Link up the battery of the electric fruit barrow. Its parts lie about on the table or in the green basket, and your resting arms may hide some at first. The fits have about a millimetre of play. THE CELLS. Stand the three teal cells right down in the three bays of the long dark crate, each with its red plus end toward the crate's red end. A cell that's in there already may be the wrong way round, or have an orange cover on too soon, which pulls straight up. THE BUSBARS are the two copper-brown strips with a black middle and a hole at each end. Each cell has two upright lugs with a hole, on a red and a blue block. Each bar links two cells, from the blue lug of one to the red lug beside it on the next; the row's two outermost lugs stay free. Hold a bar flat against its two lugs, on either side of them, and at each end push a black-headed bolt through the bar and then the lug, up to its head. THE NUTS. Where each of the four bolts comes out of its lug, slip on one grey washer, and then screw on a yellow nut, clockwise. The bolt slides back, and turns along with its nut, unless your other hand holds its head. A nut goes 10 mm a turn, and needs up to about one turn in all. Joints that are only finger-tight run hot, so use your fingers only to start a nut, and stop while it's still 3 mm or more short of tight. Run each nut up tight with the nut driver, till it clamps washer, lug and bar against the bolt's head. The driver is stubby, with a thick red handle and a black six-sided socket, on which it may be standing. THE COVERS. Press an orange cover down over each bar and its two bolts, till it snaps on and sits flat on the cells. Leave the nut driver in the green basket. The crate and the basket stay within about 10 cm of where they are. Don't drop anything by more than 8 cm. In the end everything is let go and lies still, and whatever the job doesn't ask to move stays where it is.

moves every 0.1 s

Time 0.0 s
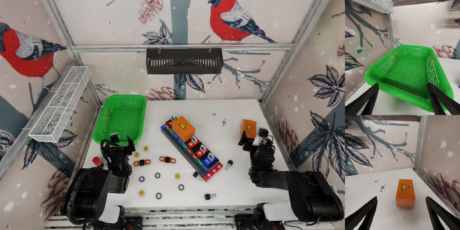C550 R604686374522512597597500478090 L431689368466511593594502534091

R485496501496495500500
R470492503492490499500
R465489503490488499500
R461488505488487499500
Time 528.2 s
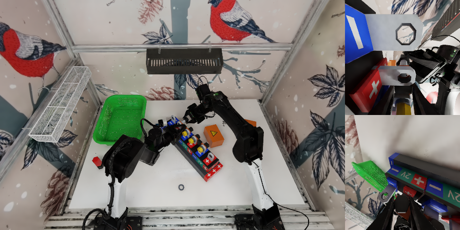C550 R517690397442581511555549433026 L516688385579502562502400501032

R500498495
R500499495
R500499496
R500499496
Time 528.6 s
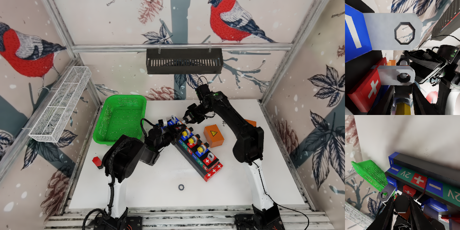C550 R517690396442581511556550434026 L517688385579502562502400501032

R500499497 L499500502
R502499499
R502499499
R502499500
L499500502
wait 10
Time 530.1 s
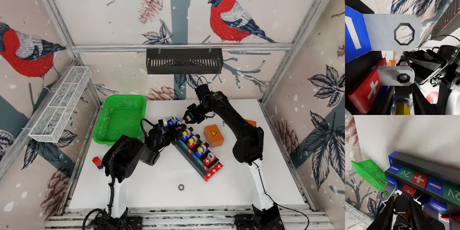C550 R517689396442581511556549434026 L517688385578502562502400501032

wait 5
R497500498
R494500496
R494500497
R494500496
R493500495
R492500494499501501490
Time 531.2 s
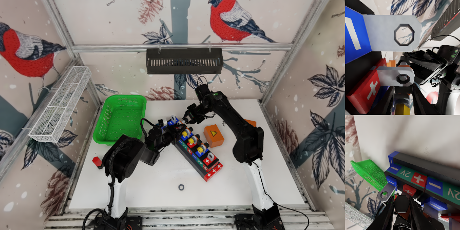C550 R517689396442581511556549434026 L517687385578502562502400501032

R491500493498502501490
R490500492500499500490
R489500492502496500490
R489499491500499501490
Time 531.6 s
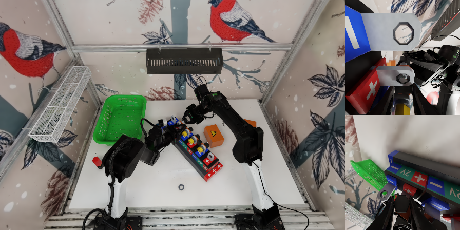C550 R516689395442581511556549433026 L517687385578502562502400501032

R490499491497503501490
R490499491499500501490
R488500491502496500490
R488499491500499501490
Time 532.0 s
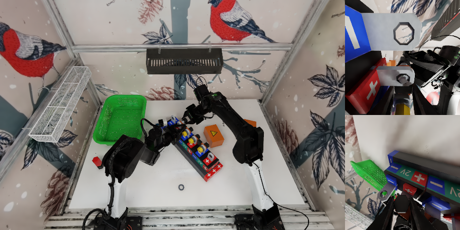C550 R515689395443581511556549433026 L517688385578502562502400501032

R488499490496503502490
R490500492499499501490
R492500494504494501490
R491499493501497501490
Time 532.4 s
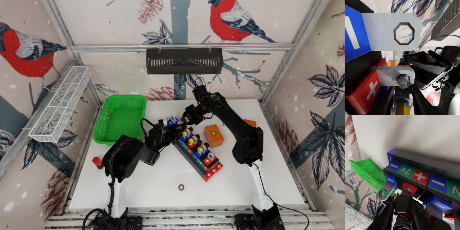C550 R514689394443581511556549433026 L517688385578502562502400501032

R491499493497502502490
R491499492498501501490
R490500492500499501490
R490500492
